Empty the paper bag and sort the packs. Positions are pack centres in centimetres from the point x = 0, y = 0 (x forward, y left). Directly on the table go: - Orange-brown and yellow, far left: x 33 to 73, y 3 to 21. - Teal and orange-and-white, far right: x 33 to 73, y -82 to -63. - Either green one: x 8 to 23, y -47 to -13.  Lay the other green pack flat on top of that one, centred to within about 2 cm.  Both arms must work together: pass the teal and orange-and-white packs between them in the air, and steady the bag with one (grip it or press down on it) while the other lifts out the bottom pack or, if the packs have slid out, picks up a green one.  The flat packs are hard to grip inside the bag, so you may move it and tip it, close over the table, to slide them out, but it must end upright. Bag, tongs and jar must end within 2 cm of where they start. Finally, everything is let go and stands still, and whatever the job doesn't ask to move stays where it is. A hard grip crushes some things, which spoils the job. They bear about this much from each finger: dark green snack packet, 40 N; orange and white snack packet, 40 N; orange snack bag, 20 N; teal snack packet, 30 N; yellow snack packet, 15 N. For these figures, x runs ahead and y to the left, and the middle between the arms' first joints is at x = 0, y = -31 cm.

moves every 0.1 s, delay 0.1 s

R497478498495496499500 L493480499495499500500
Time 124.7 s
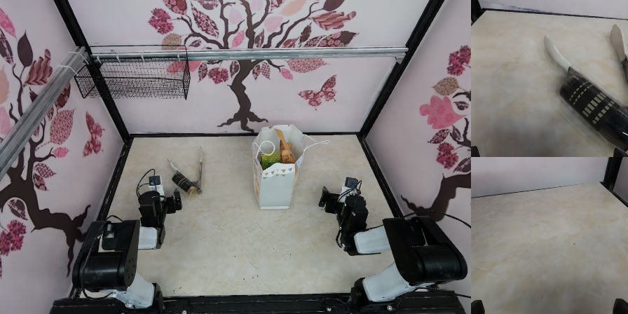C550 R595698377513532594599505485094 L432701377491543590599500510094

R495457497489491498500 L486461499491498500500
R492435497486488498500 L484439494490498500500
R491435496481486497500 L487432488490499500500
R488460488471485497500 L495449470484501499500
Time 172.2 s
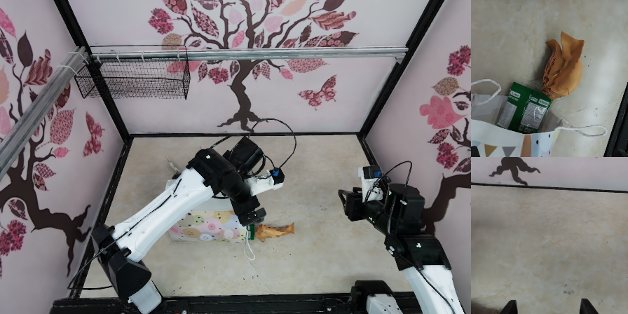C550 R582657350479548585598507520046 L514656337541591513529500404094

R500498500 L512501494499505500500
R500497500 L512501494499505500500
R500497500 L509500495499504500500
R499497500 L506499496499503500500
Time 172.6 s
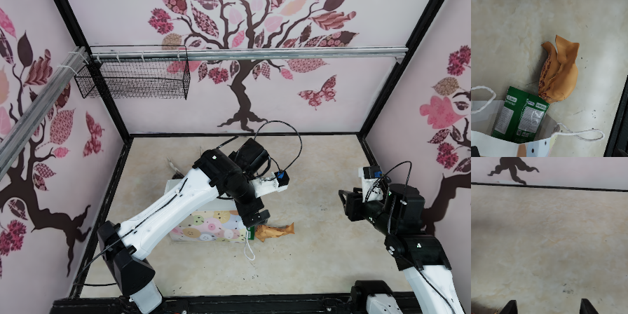C550 R583657350479548585598507520046 L517657336540591511526500404094

R499497500 L504498496
R500497500 L504498496
R499497500 L503499496
R499497500 L503499496
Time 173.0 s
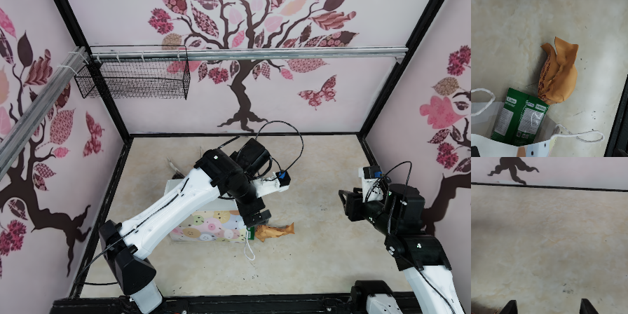C550 R583657349479548585598507520046 L518657336540591511526500403094

R500497500 L503499496
R500498500 L501500496
R499498500 L500501496
L498501497
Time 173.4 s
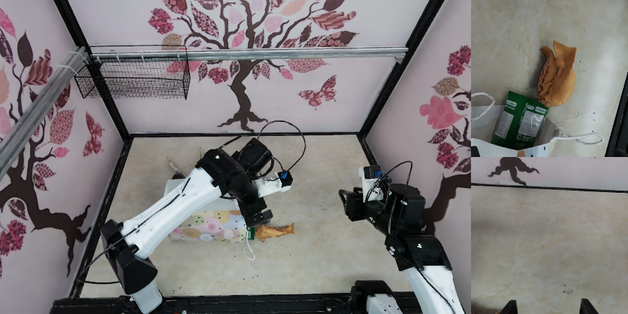C550 R583657349479548585598507520046 L519656336541591511524500403094

L498501498
hold
hold
hold
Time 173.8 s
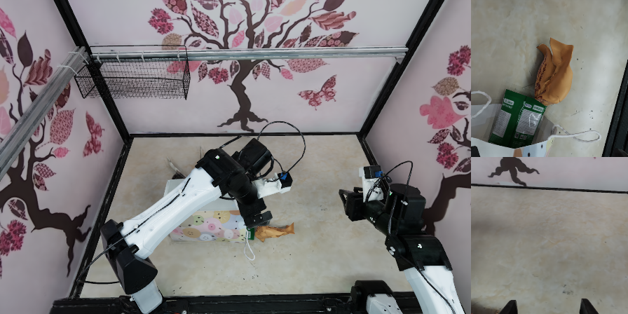C550 R583657349479548585598507520046 L518656335541591509524499403094

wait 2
L511506494506504503500
L520511489512507506500
L528520485517509510500
L529528489519508513500
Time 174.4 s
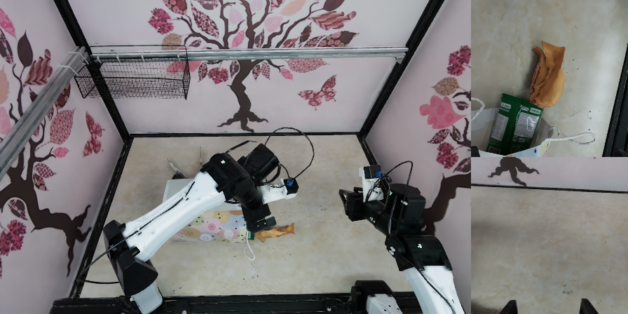C550 R583657349479548585598507520046 L522657330539591511517504402094

L523538497519505516500
L520542502519503517500
L511533507515500513500
L506533512514499513500
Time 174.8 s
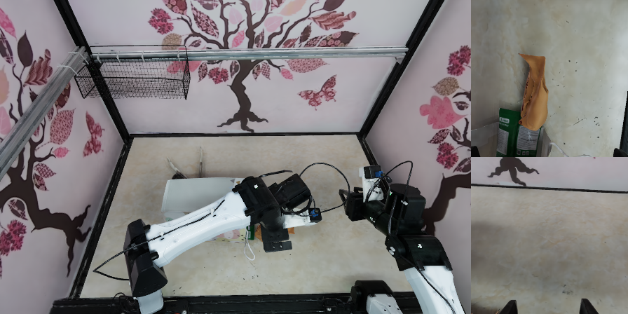C550 R583657349480548585598506520046 L532667324527594519503519402094

L503536514513498515500
L501535514512497514500
L498540517510495517500
L495538520508494518500
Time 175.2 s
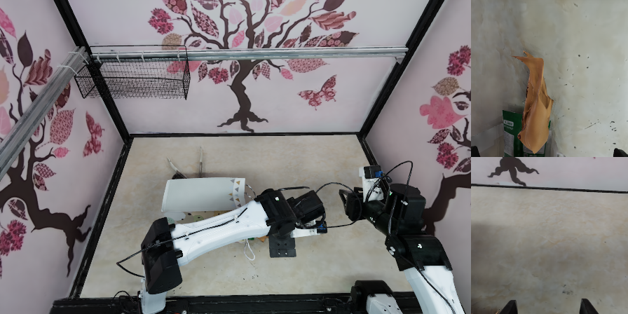C550 R583657349480548585598507520046 L535678325515595527499528404094

L492536524507492520500
L491532524505490520500
L487525522505490518500
L483520521505490517500
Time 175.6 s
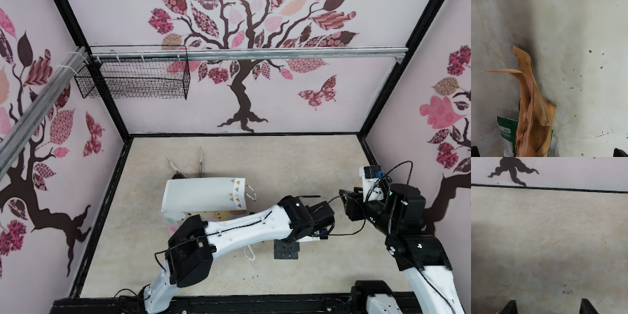C550 R583657349480548585598507520046 L536689329499596529496529404094

L480518519505491517500
L479522518503491518500
L479520513502493515500
L480518508500494512500
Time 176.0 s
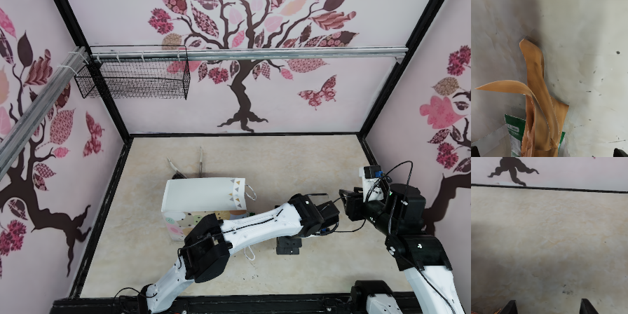C550 R583657349480548585598507520046 L537694335487593534498534406094

L480515503499495510495
L482514500498496509495
L482515499498496509495
L482514499497496508495
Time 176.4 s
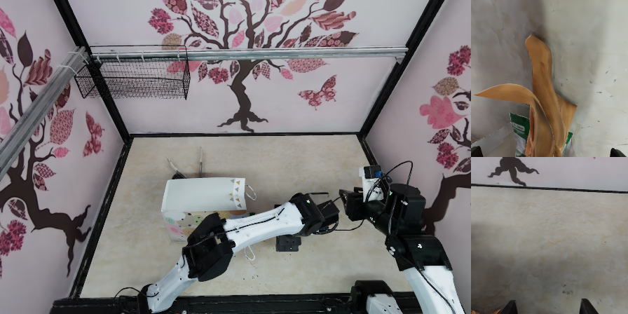C550 R583657349480548585598507520046 L536694337484592536498536407089

L483514498497496508495
L483513497497496508495
L484513496496497508495
L484513495496498508495
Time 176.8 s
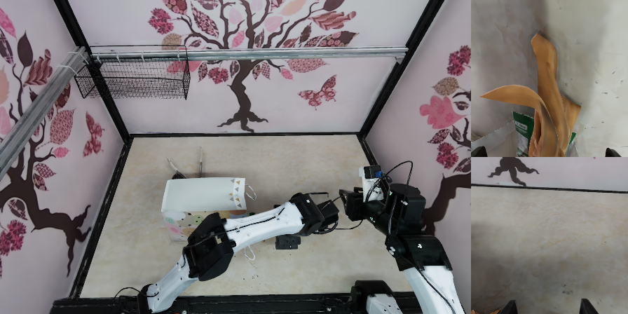C550 R583657349480548585598507520046 L536694338483591537500538407082

L485513494495498507495
L485513493495498507495
L485513493494498507500
L485514492494498507500
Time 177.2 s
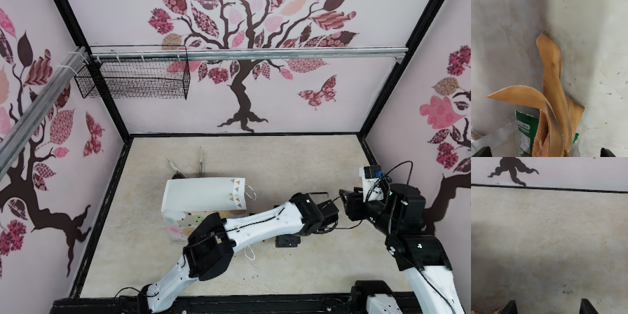C550 R583657349480548585598507520046 L536694338483591539500539408076

L485514491494498507500
L485514491494498507500
L485514491494498507495
L485514491494498507495
L485514491493498507495
L485514490493498507495
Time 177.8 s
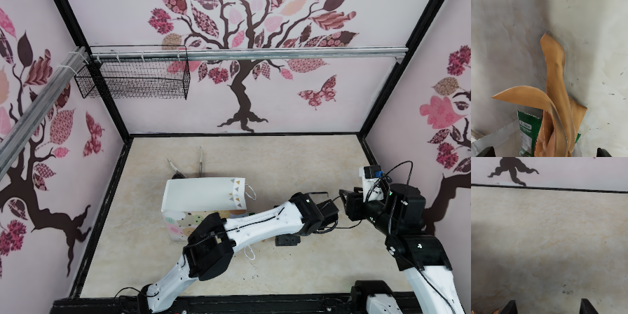C550 R583657349480548585598507520046 L536694339483590539500540408071

L485514490493498507495
L485514488493498507495
L485515488492498507495
L485515487492498507495
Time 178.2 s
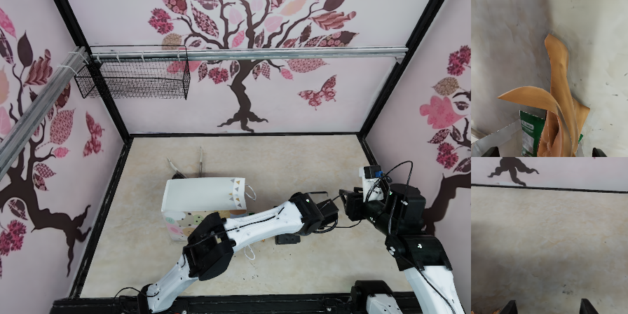C550 R583657349480548585598507520046 L536694340483590540500541409064

L485515487491499507500
L485515486491499507500
L485516486491499507500
L485515485491499507500
L485516485491499507495
L485516486491499507495
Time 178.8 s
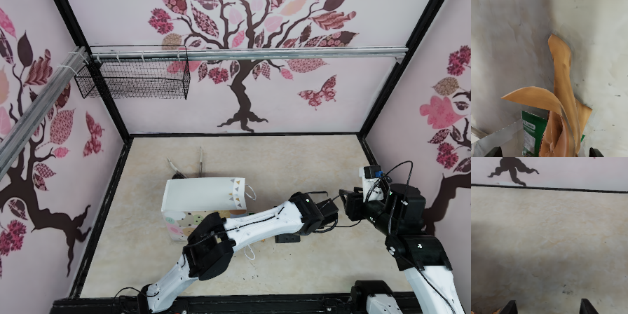C550 R583657349480548585598507520046 L536694340483590541501542409060

L485516485491499507495
L485516484490499507500
L485516484490499508500
L485516483490499507500
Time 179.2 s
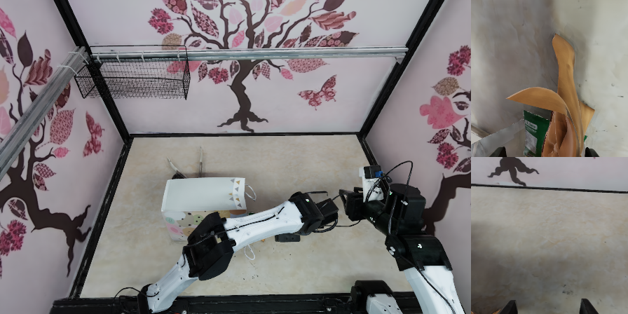C550 R583657349480548585598507520046 L536693341483589542501543410055

L485516483490499507500
L485517483490499507495
L485516483490499507495
L486516483489499507495
L486517483489499507495
L485517482489499507500
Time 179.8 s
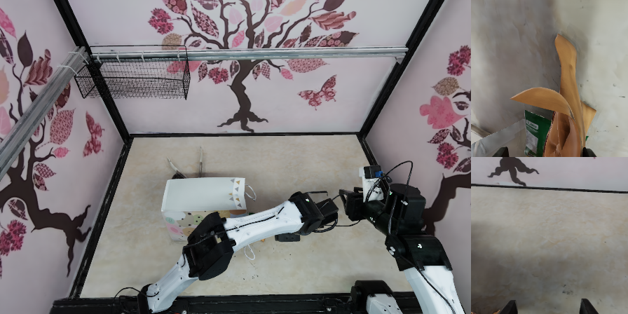C550 R583657349480548585598507520046 L536693341483589542501543410052

L485517482489499508500
L485517482489499508507
L486517482489499507500
L486517482489499507500
L486517482489499507500
L486517482489499507500
L486517482489499508500
L486517482489499508500
L486517482489499507500
L486517482489499507500
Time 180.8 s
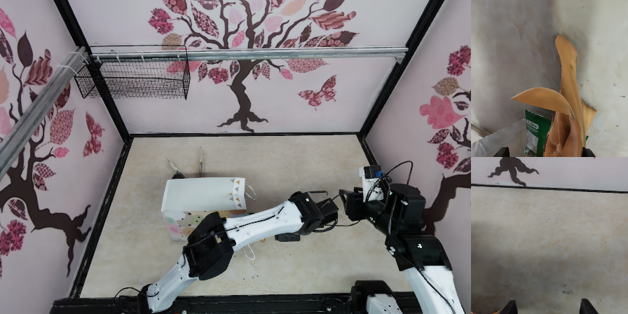C550 R583657349480548585598507520046 L536693341483589542501543410051

L486517482489499507500
L487507480489501502500
L489497479489503497500
L490487477489505493500
L493478476489507489500
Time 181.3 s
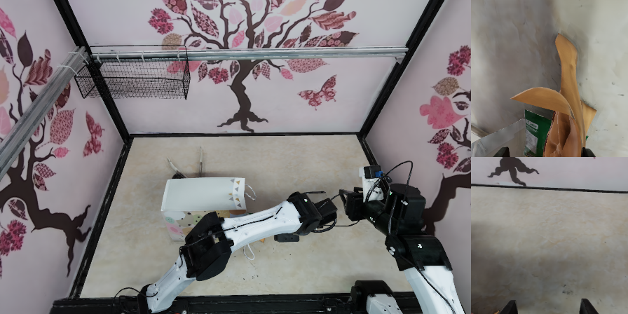C550 R583657349480548585598507520046 L535693340485590541501542409051

L496470479492508486500
L499462484495508483500
L503466491499507485507
L507471496501506488500
